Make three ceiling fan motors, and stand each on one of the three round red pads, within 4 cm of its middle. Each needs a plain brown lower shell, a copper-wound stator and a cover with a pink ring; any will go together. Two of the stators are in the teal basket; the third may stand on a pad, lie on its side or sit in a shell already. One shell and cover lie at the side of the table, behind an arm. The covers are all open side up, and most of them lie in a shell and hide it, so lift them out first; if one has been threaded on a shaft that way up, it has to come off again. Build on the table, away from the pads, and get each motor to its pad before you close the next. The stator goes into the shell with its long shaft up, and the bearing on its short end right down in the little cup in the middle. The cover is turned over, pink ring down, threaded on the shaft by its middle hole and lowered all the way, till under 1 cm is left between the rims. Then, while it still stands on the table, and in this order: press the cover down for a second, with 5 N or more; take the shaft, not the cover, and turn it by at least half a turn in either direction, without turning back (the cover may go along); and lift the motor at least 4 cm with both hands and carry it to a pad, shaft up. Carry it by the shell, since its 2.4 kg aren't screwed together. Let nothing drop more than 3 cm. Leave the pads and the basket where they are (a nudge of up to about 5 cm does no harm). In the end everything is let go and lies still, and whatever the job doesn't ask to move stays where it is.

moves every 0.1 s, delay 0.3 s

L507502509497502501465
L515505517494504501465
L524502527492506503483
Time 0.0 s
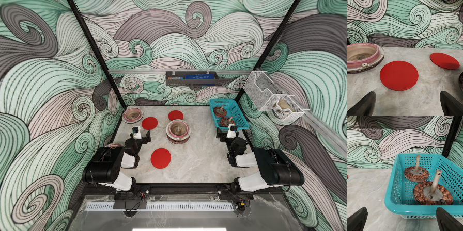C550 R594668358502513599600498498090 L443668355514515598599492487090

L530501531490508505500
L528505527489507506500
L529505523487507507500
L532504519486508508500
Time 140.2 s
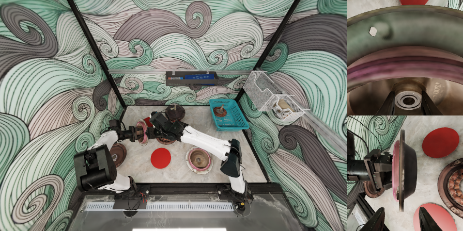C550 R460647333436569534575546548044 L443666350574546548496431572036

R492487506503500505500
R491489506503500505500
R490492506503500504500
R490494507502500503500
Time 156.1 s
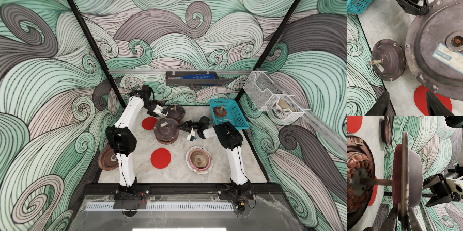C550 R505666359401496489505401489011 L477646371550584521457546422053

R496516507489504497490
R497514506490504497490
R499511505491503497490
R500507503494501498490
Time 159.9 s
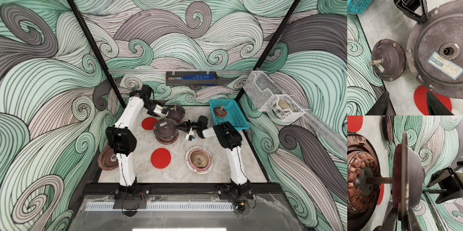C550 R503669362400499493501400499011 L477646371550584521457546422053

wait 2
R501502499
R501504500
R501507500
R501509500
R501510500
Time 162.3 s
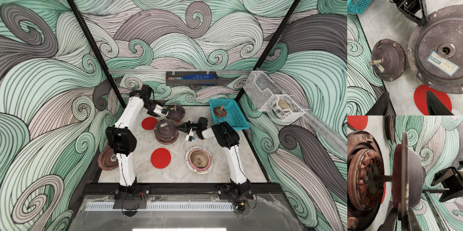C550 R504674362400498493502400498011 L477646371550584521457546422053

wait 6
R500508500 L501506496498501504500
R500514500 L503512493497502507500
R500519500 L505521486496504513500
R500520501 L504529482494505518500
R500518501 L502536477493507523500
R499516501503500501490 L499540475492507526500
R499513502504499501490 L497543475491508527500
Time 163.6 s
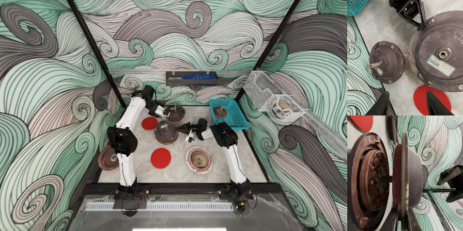C550 R504679362400499493501400501011 L480647369547586519453543423053

R499513502504499501490 L495544476490508528500
R499510501503498501490 L496546478489508528500
R499508500500498500490 L497549479488508528500
R500511499497498499490 L497543483490507525500
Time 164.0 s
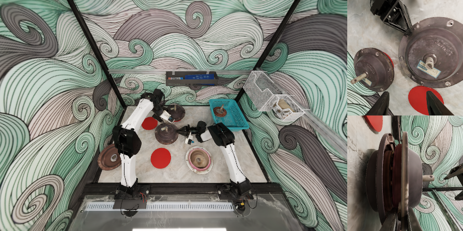C550 R504687362400499495501400501011 L485655362528595512438528427053

R500514498494498498490 L495534486492506521500
R500514498494498498514 L491521492495504515500
R500514498494497498507 L489513496496502511500
R500515497493497497500 L488510498497501508500
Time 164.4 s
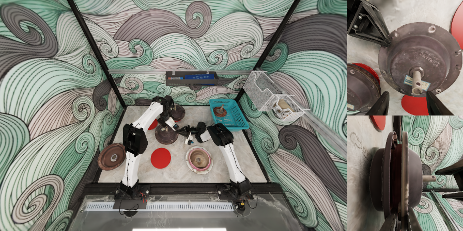C550 R504687362400498495502400498011 L488666356508600502428507431053

R500520497490498496500 L490510498497501507500
R500519496490498496500 L490512497496501506500
R500518496490498496500 L491512496496501506500
R500518497490498496500 L492511497496500505500
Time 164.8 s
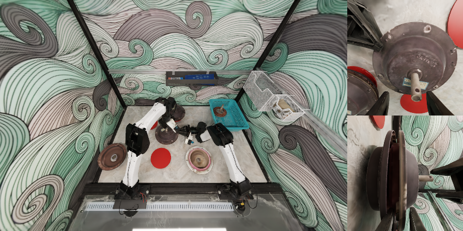C550 R504685362400497494503400494018 L488667356504600502427505432053

R506518497490498496500 L494508497497500504500
R512517498491498496500 L496505498
R516515498491499497500 L498501499
R520514499491499497500
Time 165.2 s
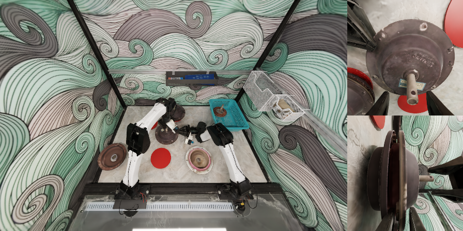C550 R504686362400498494503400495018 L486669355500600499427499432053

R520513499491499497500
R518511498492500497500
R512508494492499497500
R509506492492498497500
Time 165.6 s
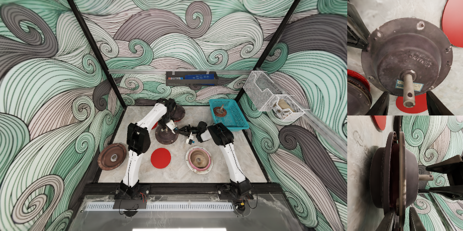C550 R508686363400498493502400496018 L486670355498600499427498432053

R508502494493498498500
R508498494494499498500
R508498495494499498500
R507498496494499498500
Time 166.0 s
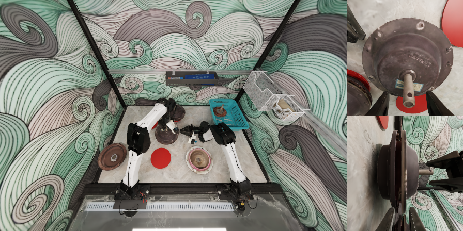C550 R510687364400499494501400498018 L486670355498600499427498432053

R504498496495499498500
R503498496495499499500
R503498496495499499500
R503498496495499499500
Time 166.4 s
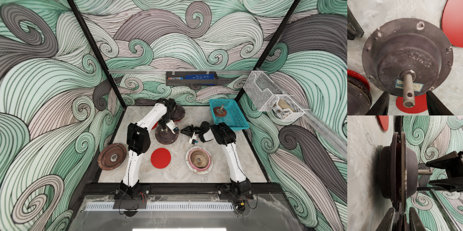C550 R512687363400499494501400499018 L486670355498600499427498432053

R503498497495500499500
R502498499496500499500
R500498500
hold
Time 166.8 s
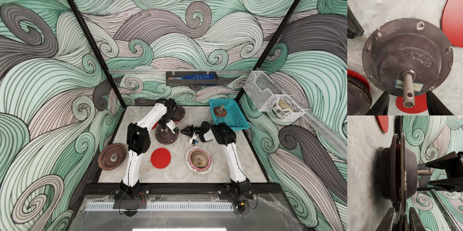C550 R512687362400499493500400501018 L486670355498600499427498432053

hold
hold
hold
R503498501499502498540 L501506499500500499485
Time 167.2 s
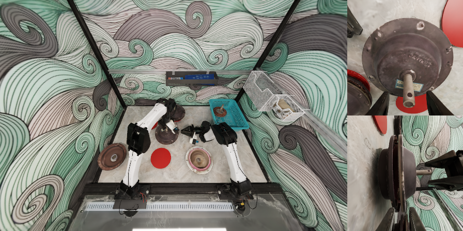C550 R512687362400500493500400504018 L486670355498600499427498432053

R506495501498505497540 L501512498500500499485
R507489499499509494521 L501516499500500499492
R507486498500513492500 L502512503503500498500
R504489494500517488500 L504507506504500497500
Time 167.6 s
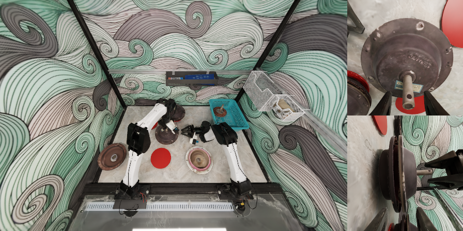C550 R513687361400501493498400507056 L485673353497600496427496432039

R502495491501519485500 L504505506505500497500
R502505486501519482500 L505500506505500497500
R500511481502518480500 L504502506505500497500
R499517480502516480500 L504504506504500498500
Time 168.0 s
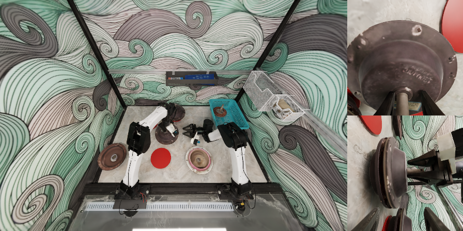C550 R516679359401510508491401508057 L485678352497600494427494432038

R501519482503514481500 L504506507504500498500
R502518492503511485500 L504506507503500498500
R500517496503508488500 L503508506503500498500
R496516499504507490500 L503511506503500498500
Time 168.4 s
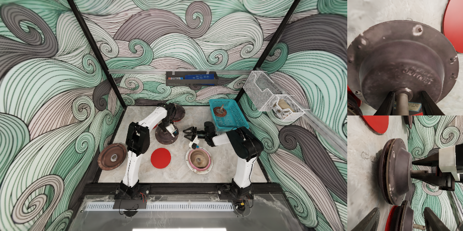C550 R516679351406527523475404510057 L485678352497600496427495432038

R492513499503504493500 L504512505
R490510501503502495500 L504512506
R490506505503501497500 L504513506
R490506506503501498500 L503514505
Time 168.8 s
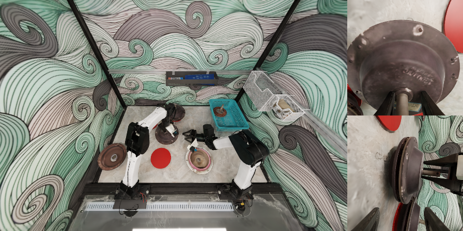C550 R516683349411535529467406512057 L485679352498600497427497432038

R488506507503500499500 L503514505
R486506508 L503515505
R488506508 L503515505
R491504507 L503515505
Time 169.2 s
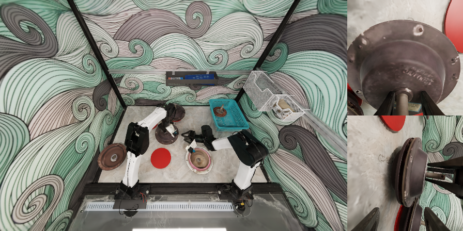C550 R514684349413537531464407512057 L485679352498600498427497432038

R493502506 L504515505
R493502506 L504515505
R493502506 L503515505
R493502506 L503515505
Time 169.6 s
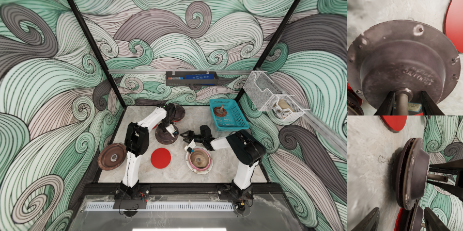C550 R513685349413538531464408512057 L485679352498600498427497432038

R494501504 L503515505
R496500502 L504515505
R498499502 L503515505
L503515505
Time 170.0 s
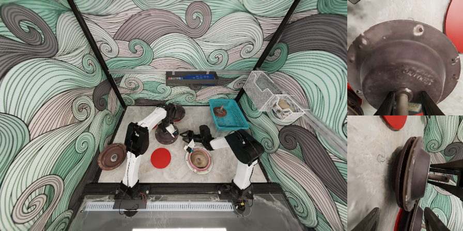C550 R512686350413538531464407511057 L485679352498600498427497432038

L503515505
L504515505
L503515505
L503515505
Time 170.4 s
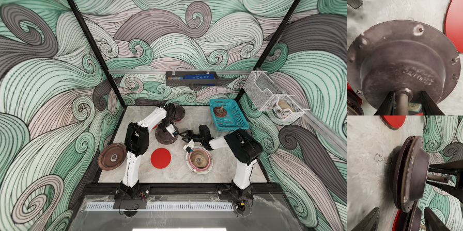C550 R511685351412537531464407509057 L485679352498600498427497432038

L503515505
L504515505
L504515505
L503515505
L503515505
L503515505
L504515505
L503515505
L503515505
L503515505
L504515505
L503515505
L503515505
L503515505
L503515505
L504515505
R501506503 L504508504
R501512506 L503502504
R493513508 L503495505
R485509507 L503489506
R486500507503500501500 L503483505
R490495504504500502500 L502480502
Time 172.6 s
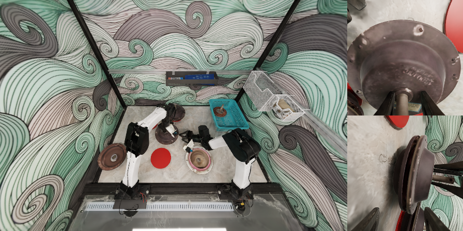C550 R511690351413539530463408512057 L485679353498600498427498432038

R495493502503500502500 L501486500
R498494503 L500493498
R498496502 L499499498
R498496502
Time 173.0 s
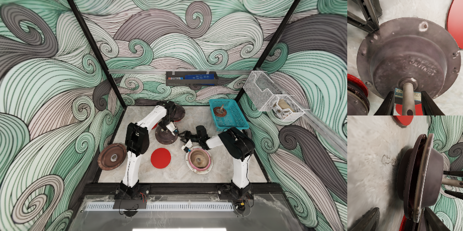C550 R508691352413539530463408511057 L486674355500600500427500432038

R498496502 L501500500499500500489
R499497501 L502500501499500500489
L502499501500500500495
hold
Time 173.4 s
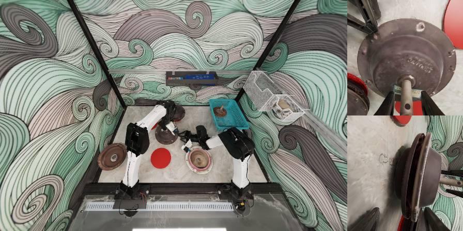C550 R508690353413537531464407510057 L485673354499600499427498432033

hold
hold
R494501501
R489501503
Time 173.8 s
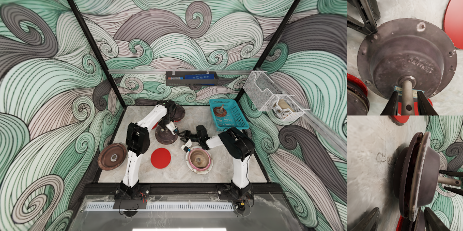C550 R508690353412537531464407509057 L485673354499600499427498432028

R491501503
R492501503
R494502503
R492503503
R494501501499501499477 L500499500500500500472
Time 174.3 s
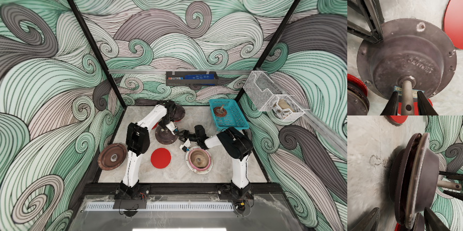C550 R505690354412536531465407508057 L485673354499600498427498432028

R498498501499501499477 L500499500500500500472
R501496500499501499487 L499499499500500500486
R502493501 L499499499500500500486
R502493500 L499499499500500500486
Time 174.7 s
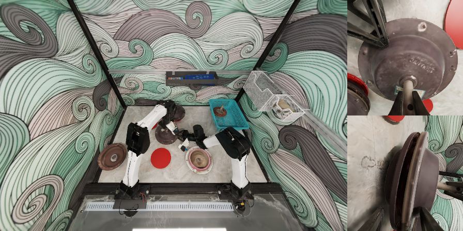C550 R503690355412536531465407508035 L486673354499600499427498432015

R501492500
R501491501 L499499499500497500490
R501490501 L499499499500494500490
R501490501 L499499499500489500490
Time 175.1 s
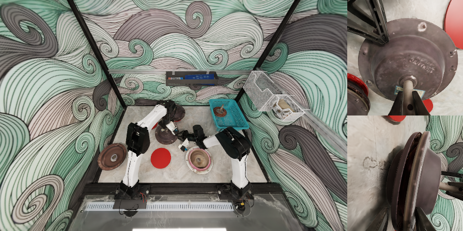C550 R503690354413537531464407509034 L486673354499600499427498432015

R501490501 L499499499500483500490
R501491501 L499499499500477500490
R501494501 L500499499500473499490
R500496501 L500499499500469499490
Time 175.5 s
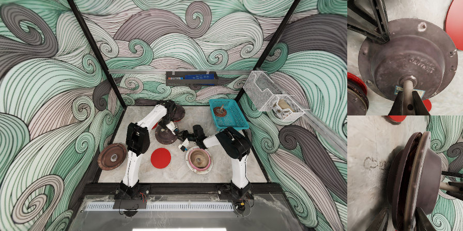C550 R503690354413538531464407510034 L486673354499600499430498429015

R500496501 L500499499500467499490
R500496501 L500499499500466499490
R499496501 L500499499500466499490
R499496500 L500499499500466499490
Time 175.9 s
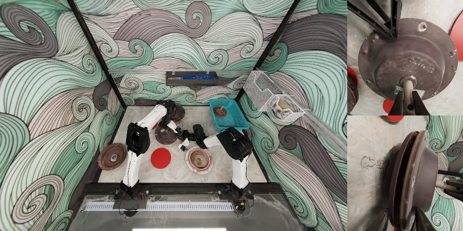C550 R503689354413538532463408510034 L486673355499600499450498413015

R499496500 L500499499500466499490
R499497500 L501499500500466499490
R499497500 L501499500500466499490
R499497500 L501499500500466499490
